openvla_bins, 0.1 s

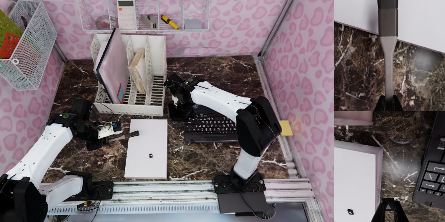R 39 44 862, -20 52 83, 97 2 23, 12. L -248 123 830, 32 37 87, 28 84 -46, 10. Camera 875, -2 -50 -87

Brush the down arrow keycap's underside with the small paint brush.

135 123 134 129 135 128 16 125 126 129 128 128 128 0
